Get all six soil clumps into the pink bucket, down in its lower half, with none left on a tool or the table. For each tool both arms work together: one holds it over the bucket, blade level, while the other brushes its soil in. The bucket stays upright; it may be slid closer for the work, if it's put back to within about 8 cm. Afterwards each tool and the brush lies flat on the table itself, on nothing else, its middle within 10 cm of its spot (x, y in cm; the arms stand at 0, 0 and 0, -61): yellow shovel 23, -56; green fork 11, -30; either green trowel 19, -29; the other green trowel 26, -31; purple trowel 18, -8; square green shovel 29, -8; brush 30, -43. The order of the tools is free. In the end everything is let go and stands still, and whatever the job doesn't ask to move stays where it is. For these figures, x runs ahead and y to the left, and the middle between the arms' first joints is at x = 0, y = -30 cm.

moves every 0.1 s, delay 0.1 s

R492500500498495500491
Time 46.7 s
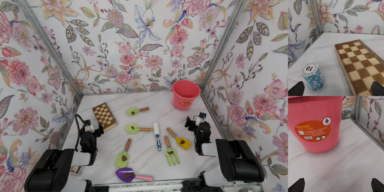C547 R583685366517531594598509480094 L405681357468521592595509531094

R484500499497491500491
R466499498493481500486
R450497498491471499491
R437497499489464498486
R432499499488461497491
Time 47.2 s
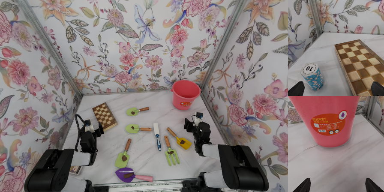C547 R575685364502536593600508495076 L405681357468521592595509531094

R430502497486460496486
R430504493486459495491
R431503491487459494486
R432502490487459493491
R432505489487459492486
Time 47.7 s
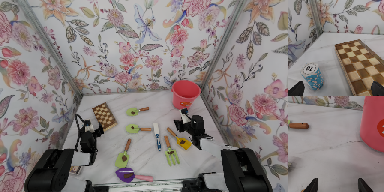C547 R550684364463549579591505540054 L405681357468521592595509531094

R433508487487459491491
R435509484487459489495
R436508482488459489500
R437507482490460488500
R439507481491460488500
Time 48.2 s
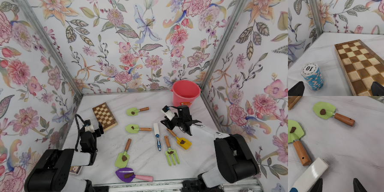C547 R525683363439563548562501578043 L405681357468521592595509531094

R440508480491460487500
R443507480492460487500
R455506479493467489500
R468506478493473491500
R485507479493483494500
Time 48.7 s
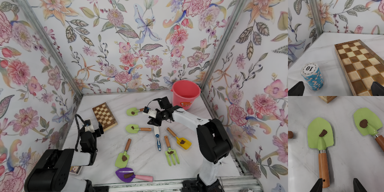C547 R501684361435574517521497598043 L405681357468521592595509531094

R495505483494490497500
R499504486494494499500
R498502489495495500500
R497501491496496500500
R497500492496497501500
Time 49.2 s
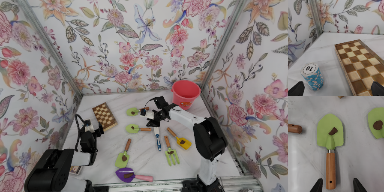C547 R500685358438578509512498599043 L405681357468521592595509531094

R497500494497498501500
R497500495497498501500
R497500497
R498499499
hold
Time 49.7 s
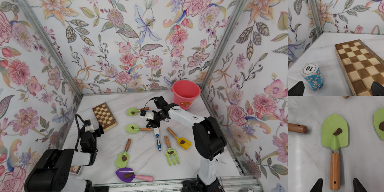C547 R499686357437578505510502600043 L405681357468521592595509531094

hold
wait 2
R495506501
R491513500
R486525500501501500493
R485532501501502500493
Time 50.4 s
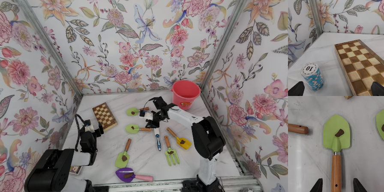C547 R497687356437578503508502600042 L405681357468521592595509531094

R490532501
R494529504501503499500
R497524506502503499500
R498521506502503499500
R499521504502503499500
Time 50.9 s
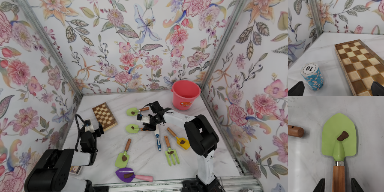C547 R492696356436577503507502600037 L405681357468521592595509531094

R499520502501503498500
R501517502501503498500
R501516502501503498500
R502516502501504498500
R502517501500504497500
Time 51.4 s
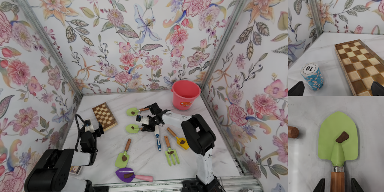C547 R490700356435576503507501600037 L405681357468521592595509531094

R502517501500503497500
R503514501500503497491
R505511502500503497491
R505509502501503497495
R505509501501503497500
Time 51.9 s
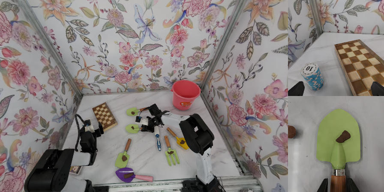C547 R490702356435576503507502600028 L405681357468521592595509531094

R505509501501503497500
R505509501500503497500
R505508500500503498493
R503505501500502499493
R502503500
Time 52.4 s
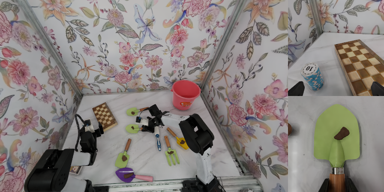C547 R491704356437577505509501600024 L405681357468521592595509531094

hold
hold
hold
R500500500500500500478
R500500500500500500478
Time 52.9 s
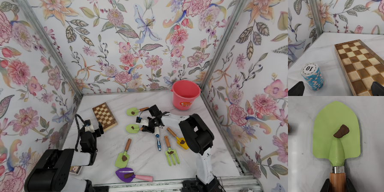C547 R491704356437578505510501600022 L405681357468521592595509531094

R500500500500500500480
R500500500500500500480
R500500500500500500480
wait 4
R500495500 L496497499500499500500
R500491500 L491493499500497500500
R498481499 L481485497500494500500
R496472498 L472475496501491500500
R486466494 L473475496501492500500
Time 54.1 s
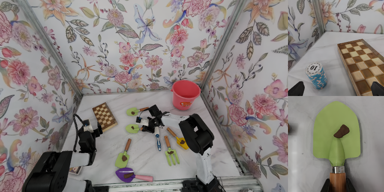C547 R491704356438578505510501600021 L402679356464521591593509534094

R475460491 L479483497500494500500
R463458489503500502490 L489497498497497500500
R456459489504500503490 L495502499497498500500
R459462491504501503490 L498499500
R460467492504502503490 L498495501
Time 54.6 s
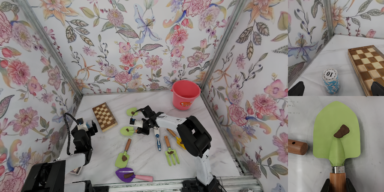C547 R481700349440580502508503600021 L396675355458522588591509541094

R461472493503503503490 L499494501
R461476493503503503490 L499493501
R459481492502502503490 L499493501
R457487491501502502490 L499495501
R459491492501503501490 L499497500
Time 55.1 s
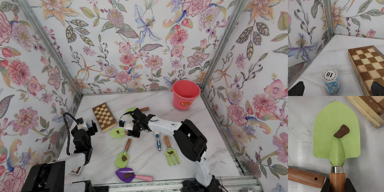C547 R465694343438579504507501600021 L396674355458521588591509541094

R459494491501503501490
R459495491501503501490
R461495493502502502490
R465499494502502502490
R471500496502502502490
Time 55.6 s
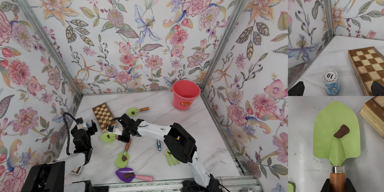C547 R450696336439579503508502600020 L396674355458521588591508541094

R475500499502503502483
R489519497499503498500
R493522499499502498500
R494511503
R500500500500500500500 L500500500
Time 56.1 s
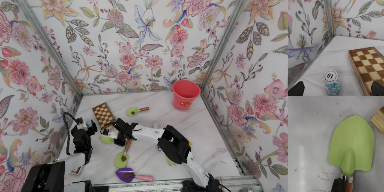C547 R444700334439579504509502600000 L396673355458521588591508541094

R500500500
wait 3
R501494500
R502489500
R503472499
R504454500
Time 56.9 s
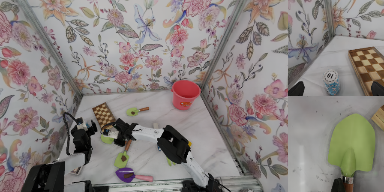C547 R444701333440580504509502600000 L396673355458521588591509541094

R508439503501500501500
R511425506503500502500
R525424510503500500500
R540430516503500498500
R556443520501500494500
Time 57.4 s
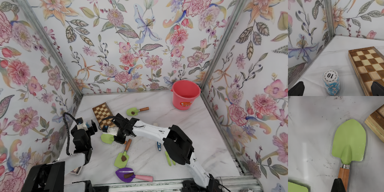C547 R448688334443582503509503600000 L396673355458521588591509541094

R564453520500499491500
R565458517500498490500
R565459514500496491500
R561460510500496491500
R557461509501496492500
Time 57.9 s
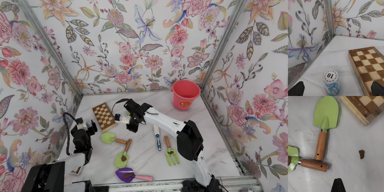C547 R471677346454589503513503599000 L396673355458521588591509541094

R543465504501496495500
R533470500501495496500
R520474497502496498500
R511476496503496500500
R507479496503497501500
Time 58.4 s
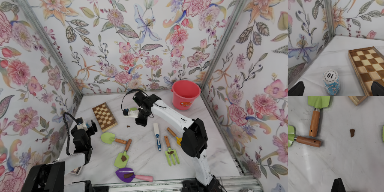C547 R484672349461592501511504599000 L396673355458521588591509541094

R505479497503498501500
R504479498503499502500
R504478499504499502500
R503479499504499502500
R503483500503500502500
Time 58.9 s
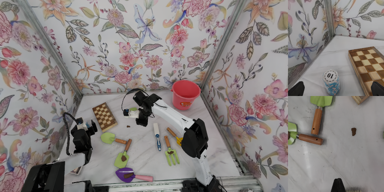C547 R485670348461592501510503599000 L396673355458521588591509541094

R502491501
hold
R500506501
R499506500
R499506500
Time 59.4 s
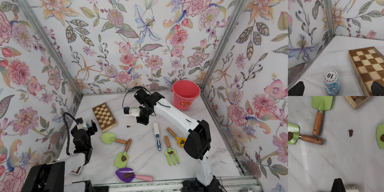C547 R485666349459591503510501600000 L396673355458521588591509541094

R499506500
R499505500
R499505500
R499505500
R499505500
R499505500
R494512505499499501521
R490518510500498503521
R479533520500497506537
R470543528500495510521
R463549534500494514520
R460549537501494516509
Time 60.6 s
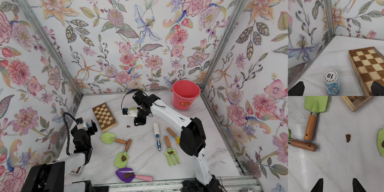C547 R480676354457590502508502600043 L396673355458521588591509541094

R465535531502494515505
R468519525503494515500
R476499517504495513500
R483487512504496511500
R489486507503497508500
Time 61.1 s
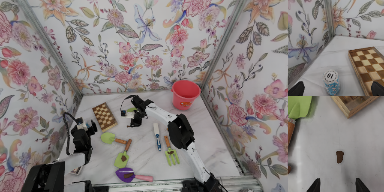C547 R471693362448586499504504600050 L396673355458521588591509541094

R492489505502498506500
R494491503501498505500
R494492502501498505500
R495493502501499504500
R497495502
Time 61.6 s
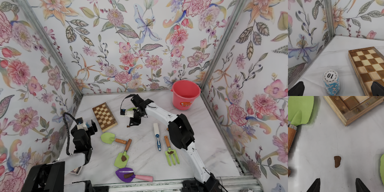C547 R469691363445583499502502600050 L396673355458521588591509541094

R498497501
R499498500
hold
hold
hold
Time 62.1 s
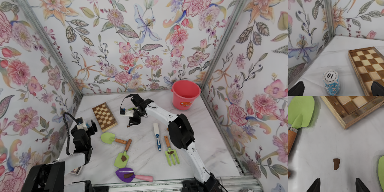C547 R468690364443582500502502600050 L396673355458521588591509541094

hold
R498505499500500499495
R496511499500500499495
R493521500500500499495
R491529500499500499495
R493535499498501498495
R494537496498501497495
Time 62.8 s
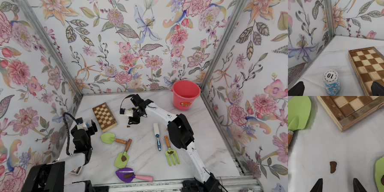C547 R467692366441581501502500600042 L396673355458521588591509541094

R495533494498501497495
R495527495498500498495
R496525496498501498495
R497525496498501497500
R499523495498501497500
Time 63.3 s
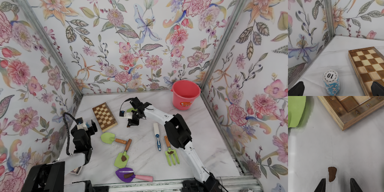C547 R465698366441581501502500600034 L396673355458521588591509541094

R499523494498501497500
R499524494497501497500
R499524494497501496500
R499522494497501496500
R499519493497501496500
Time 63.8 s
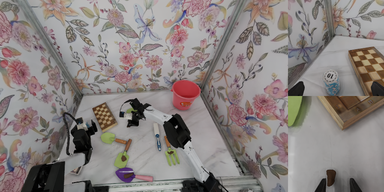C547 R464701366441581501502500600033 L396673355458521588591509541094

R499515494498501497500
R500513495498501497500
R500513495499501497500
R501514495498501497500
R501513495498501497500
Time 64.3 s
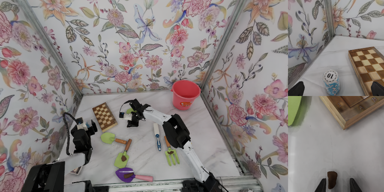C547 R464702365441581501502500600033 L396673355458521588591509541094

R502512497498501497500
R503508498
R503504500
R502501500
R502501500
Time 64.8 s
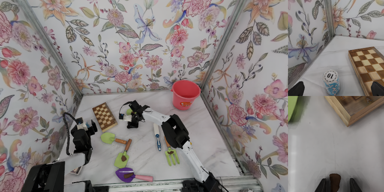C547 R464705364443582500502502600033 L396673355458521588591509541094

R502501500
R502501500
R502501500
R502501500
R502501500
R502501500
R502501500
R502501500
R502502500
R502503499
R501503499
R501503499
R501503499
R501503499
R501503499
R501503499
R502503499
R501503499
R501503499
R501503499
R501503499
R501503499
R501503499
R501504499500500499495
R501505499500500499495
R501505500500500499495
R502505500500500499495
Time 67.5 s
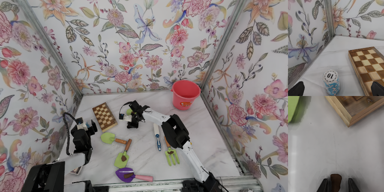C547 R463705364442582499502502600029 L396673355458521588591509541094

R502505501500500499495
R502505501500500499495
R502505501500500498495
R502505501501500498495
R502504501501500498495
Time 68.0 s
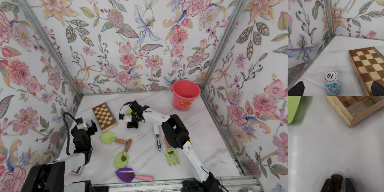C547 R463705364442581499502503600021 L396673355458521588591509541094

R502505502501500498495
R502505502501501498495
R502505502501501498495
R503505502501501498495
R503505503501501498495
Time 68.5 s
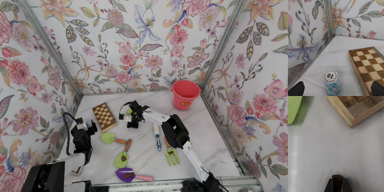C547 R463705363441581498501503600013 L396673355458521588591509541094

R503505503501501498495
R503505503501501498495
R503505503501501498508
R502505502
R502505502
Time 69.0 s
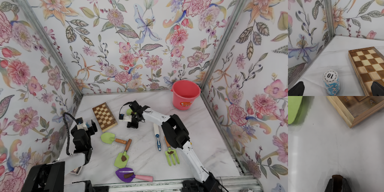C547 R463705363441581498501503600013 L396673355458521588591509541094

R502505502
R503505503
R503505503
R503505503
R502505502
R502505502
R502505502
R503504503
R503505503
R503505503
R501497499500500500506
R500489496499499501500
R500490496
R500490497
R500489497
R499489497
R499489497
R500489498
R500490498
R500490498
R499490498
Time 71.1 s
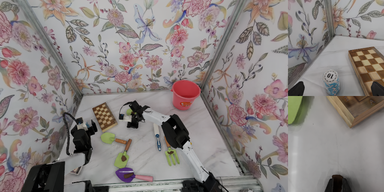C547 R463705363442581498501503600013 L396673355458521588591509541094

R499491498
R498491500
R497491501
R496491502501499503500
R495491503502499503500
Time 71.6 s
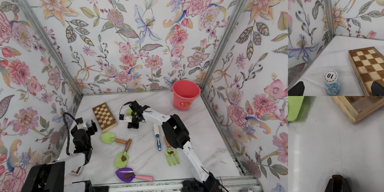C547 R464705362443582497501505600013 L396673355458521588591509541094

R495491503502499503500
R495491503502500503500
R495492503501500503500
R496492503501500503500
R496492503501500503500
R495492503501500503500
R495493502501500503500
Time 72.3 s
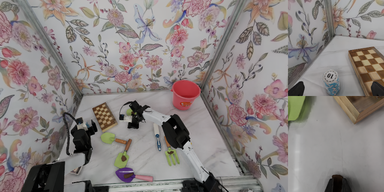C547 R465705362443582496501505600013 L396673355458521588591509541094

R496494503
R497496503
R498498502
hold
hold
